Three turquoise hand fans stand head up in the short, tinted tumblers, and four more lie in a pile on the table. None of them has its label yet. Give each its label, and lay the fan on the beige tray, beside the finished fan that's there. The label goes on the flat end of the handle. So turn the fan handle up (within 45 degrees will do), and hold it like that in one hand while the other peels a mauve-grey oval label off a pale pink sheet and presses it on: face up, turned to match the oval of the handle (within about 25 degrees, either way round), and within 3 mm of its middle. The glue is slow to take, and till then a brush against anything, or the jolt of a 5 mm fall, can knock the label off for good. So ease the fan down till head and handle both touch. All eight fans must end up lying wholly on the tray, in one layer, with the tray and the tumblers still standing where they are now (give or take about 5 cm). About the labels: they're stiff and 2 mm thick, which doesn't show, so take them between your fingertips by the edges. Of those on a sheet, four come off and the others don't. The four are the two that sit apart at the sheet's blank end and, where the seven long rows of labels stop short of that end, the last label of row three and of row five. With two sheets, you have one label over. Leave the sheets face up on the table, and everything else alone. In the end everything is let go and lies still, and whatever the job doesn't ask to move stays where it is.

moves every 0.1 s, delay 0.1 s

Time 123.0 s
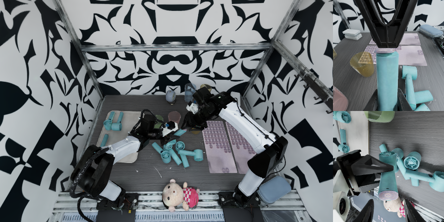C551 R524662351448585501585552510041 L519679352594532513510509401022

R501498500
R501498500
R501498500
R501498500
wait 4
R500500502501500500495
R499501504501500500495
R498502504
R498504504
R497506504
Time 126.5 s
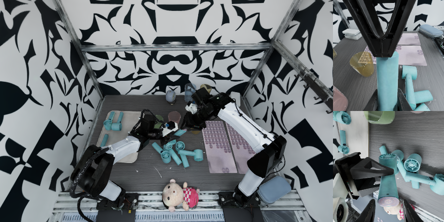C551 R523664352448585502585551511037 L519679352594532513510509401022

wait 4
R500499500499500500495
R500500499499500500495
hold
R500498499
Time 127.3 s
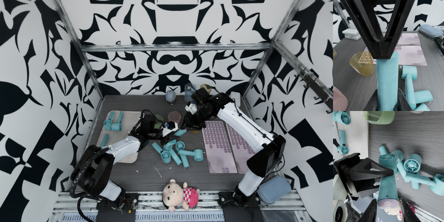C551 R523664352448586502585551510032 L519679352594532513510509401022

R500498499
R500498499
R500498499
R500498499
R500498499
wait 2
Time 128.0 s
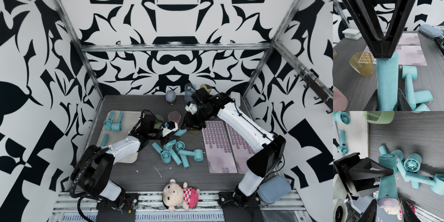C551 R523664352448586501585551510032 L519679352594532513510509401022

R500499500500500501493
R500500500500500501493
hold
hold
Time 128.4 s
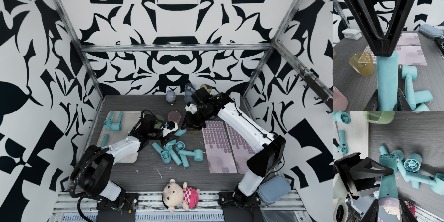C551 R523664352448586501585551510028 L519679352594532513510509401022

hold
hold
hold
hold
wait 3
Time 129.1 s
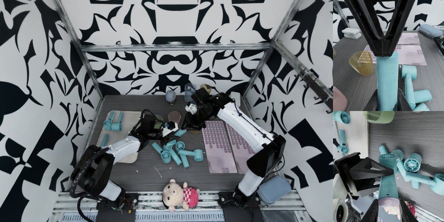C551 R523664352448586501585551510028 L519679352594533513510508401022

R499498500501500500494 L500498501
R499498500501500500494 L500498501
R500498500501500500494 L500498501
R500498500501500500504 L500498501
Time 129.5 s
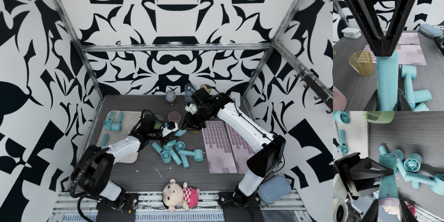C551 R523664352448586501585551510027 L519679352594533513510508401022

R500498500 L500498501
R500498500 L500498501
R500498501 L500498501
L500498501
L500498500
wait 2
R501498500
R502497499
R504494499
R506492498499500500500
R506492497
R506493496 L499502499
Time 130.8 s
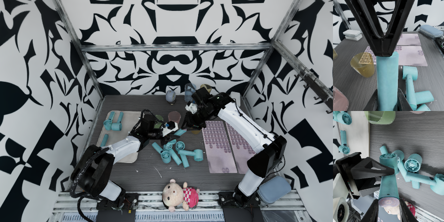C551 R523663352448585502585552511027 L519678352594532513511510401022

R505497495 L499503499
R505498496499500499500 L499503498
R504499497 L499503498
R504499497 L499502498
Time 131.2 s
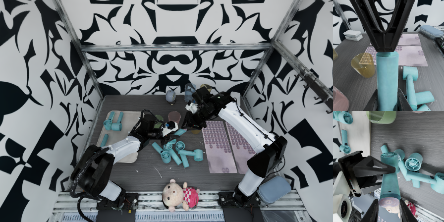C551 R523662352447585501585552511027 L519678352594532513511510401022

R503500498 L499502498
R502502498 L499502498
R501503499
R500504499
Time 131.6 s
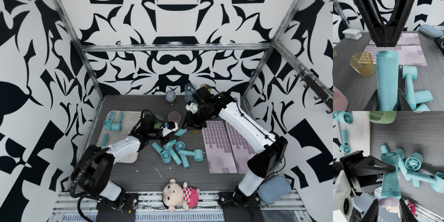C551 R523661351447585501585552511027 L519679352594532513510509401022

R500505499
R500505499
R500506500
R500505500
R500505500
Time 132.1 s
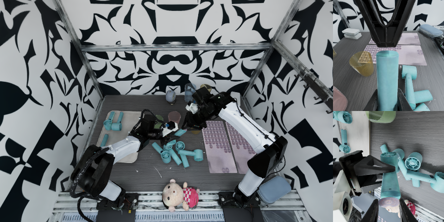C551 R524662351448585501585552510027 L519679352594533513510508401022

R500505501
R500504501
R500503501
R500502501
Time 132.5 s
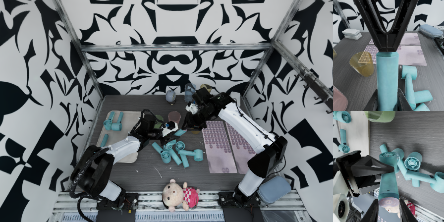C551 R524663351448585501585552510027 L519679352594532513510509401022

hold
hold
hold
hold
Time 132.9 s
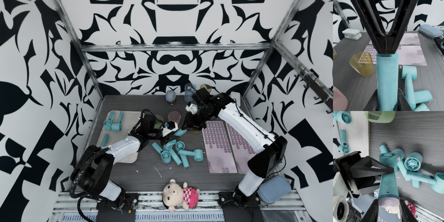C551 R524663351448585501585552510027 L519679352594532513510509401022

R500502500
R498503501
R498504500
R498504499
R498504499
R498503499
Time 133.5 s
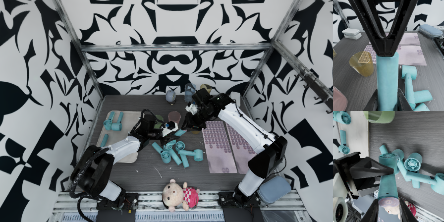C551 R523664352448585502585552510027 L519679352594533513510508401022

R498502499
R498502499
R498502499
R498503499
R498502499
R499502499
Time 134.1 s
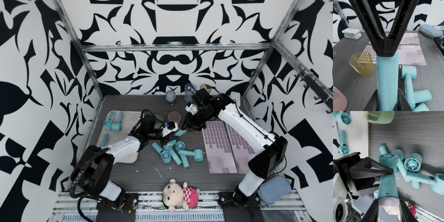C551 R523664351448585502585552510027 L519679352594533513510508401022

R499502499
R499502499
R499502499
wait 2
L501498501
R499501500500500500514 L501498501
R499501500500500500509
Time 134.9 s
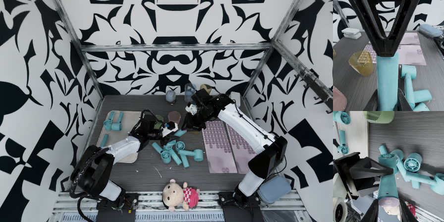C551 R523664351448585502585551510029 L519679352594533512510508401022

R500500500500500500505
R501499502
R501498502
R501499502
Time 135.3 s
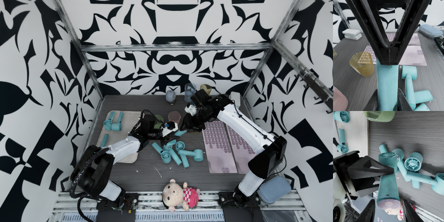C551 R523665351448586501585551511037 L519679352594532513510509401022

R501499502
R501499502500500501505
R501499501500500501505
hold
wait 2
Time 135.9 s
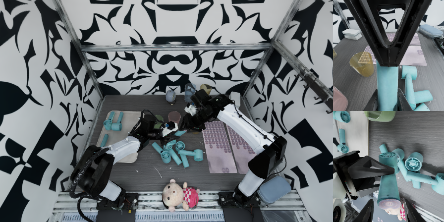C551 R522665351448585501585552511041 L519679352594532513510509401022

hold
hold
hold
R505495499499500499500
R509491497
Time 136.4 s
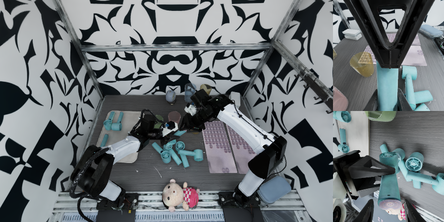C551 R522664351447585501585552511041 L519678352594532513510509401022

R513483499
R514477500501499500500
R524484501504500497509 L489506504494495504490
R533498499505501493509 L478510508488490508490
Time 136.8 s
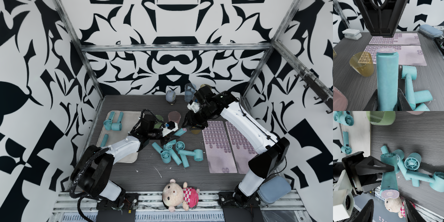C551 R525659352447585503584553510043 L519679352594533513510508401022

R542508496505502491505 L466511513484485512490
R546509495507502490500 L458510518483481514490
R546509496508502490500 L454510519483479515490
R544508498509502490500 L453513518481478515490
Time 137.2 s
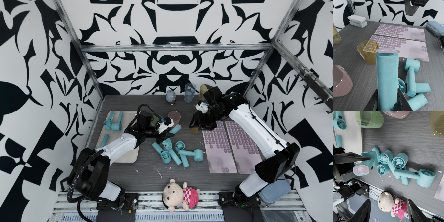C551 R537661351452587508587548508049 L511679357588542519522498403022

R530506501507501492500 L466515510485484512490
R529506502507501492500 L465515510485484512490
R531508503507501492500 L462514512484483513490
R528507501506501493500 L467510511488485510490
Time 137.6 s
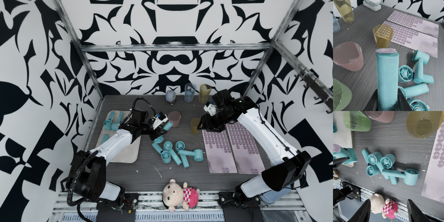C551 R547663350457589514590542508049 L500681362579555527538489408022

R530505501507502492500 L464511515487484511490
R531505502508501492500 L462517514484483512490
R527506501506501493500 L467517512485485511490
R531506502507502492500 L465518514485484512490
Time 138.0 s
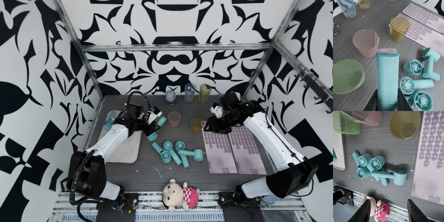C551 R556665350462591519593537506049 L491679368570563533553485416022

R534507502508502492500 L463521513483483513490
R541509501508503490500 L457521518482481514490
R543508501509503490500 L453522520482480514490
R542507502509502490500 L453524517481480514490
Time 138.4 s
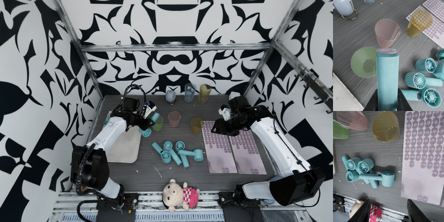C551 R566667350468591526595532504049 L481680375558573536566483427022

R542508502509502489500 L455525515480480514490
R541509501507503490500 L455526514480480514490
R540510499506503490500 L455526514480480514490
R528507499504502493500 L454527513480479514490
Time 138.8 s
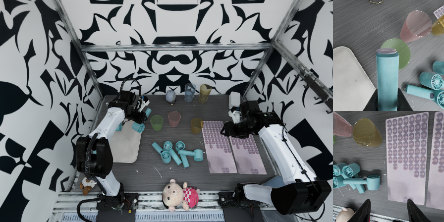C551 R579670349476591534597525500050 L469683384544583535580482443022

R516503500503500494500 L454527512480479514490
R506500502503498496500 L454528510480479514490
R504500502502498496500 L454528509480480514490
R504501501501499497500 L453529507480480514490
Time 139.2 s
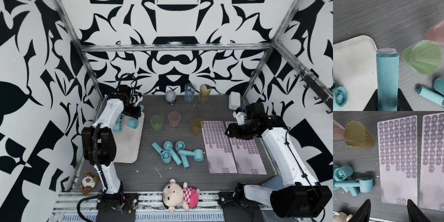C551 R583671349479591536597523499050 L457686392528591531591485461022

R504501500501499497500 L454529505479480514490
R503501500 L464525497482484512490
R503501500 L468525495484486511490
L471524493485488510490
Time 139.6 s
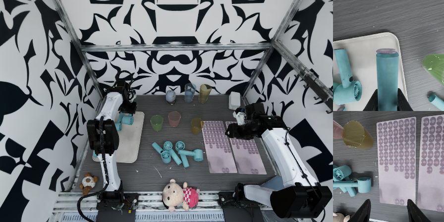C551 R584671349481591537598521500050 L447691399515596525597491477022

L472524497486488509490
L476523494487490507490
L479524492488492506490
L483522491489494506490
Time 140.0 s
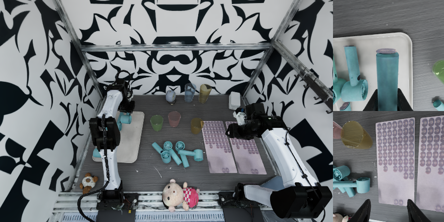C551 R584671349482591537598520501050 L442693402509597521599494486022

L484521494491494505490
L485521495491495505490
L484521495491495505490
L484521495491495505490
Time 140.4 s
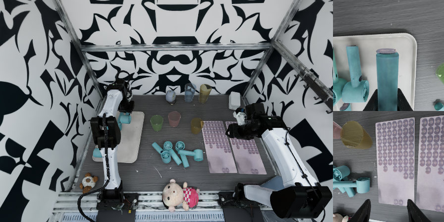C551 R584671349482591537598520501050 L440695404507598520599495489022

L484521494491495505490
L486520492491495505490
L487518490492496504490
L489517489492497504490
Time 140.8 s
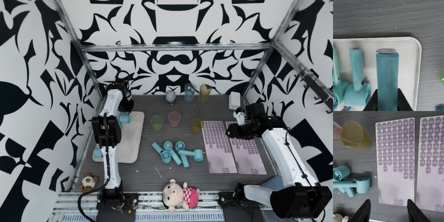C551 R584671349482591537598520500050 L439696406506598519600496491022

L489517488492497504490
L490517488492497504490
L490517488492497504490
L491516489492498503490
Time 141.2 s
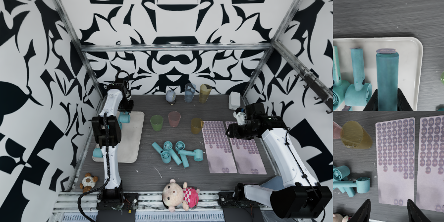C551 R584671349482591537598520500050 L438697405504598519600497492022

L493515490493499502490
L497510492495499501490
L500504495
hold
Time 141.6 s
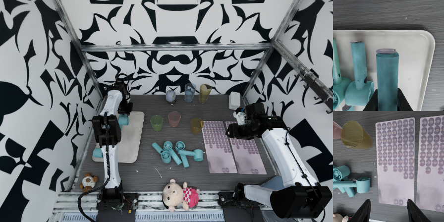C551 R584671349482591537598520500050 L436701403502599513600499494022

L502498501
L502497501
L501498501
L502497501
L502497501
L501498501
L501498501
L501498501
L501498501
L500507505502500501490
L498516509504500502490
L498525508504500502490
L497527507504500501490
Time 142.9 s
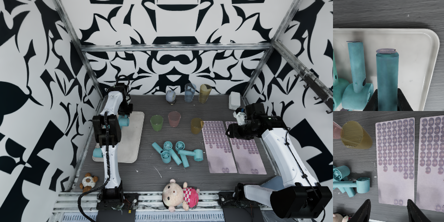C551 R584671349482591537598520500050 L436705403501599512600499495022

L497522508505500501490
L498517509505500501490
L499513509505500501490
L499511507504500501490
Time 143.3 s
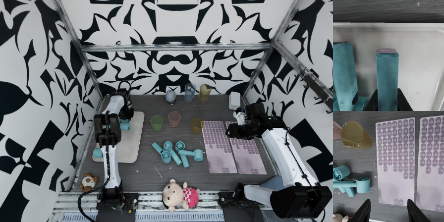C551 R584671349482591537598520501050 L435714402501599511600499495022

L499510505
L499509503
L499508503501500501490
L498507503
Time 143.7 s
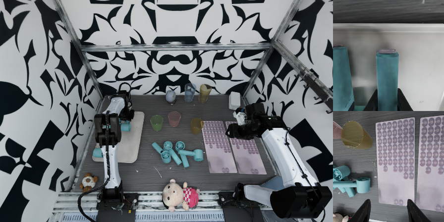C551 R584671349481591537598520501050 L435718402501599512600500495022

L498507503
L499510503
L499510501499500501490
L499508500
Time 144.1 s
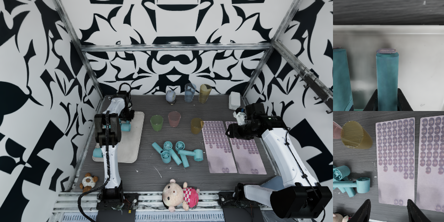C551 R584671349481591537598520501050 L435719403501599513600500495022

L499508500
L499508500
L499508500
L499508500
L499506500499500501507
L499503499
L499502499499500501514
L499501499499500501506
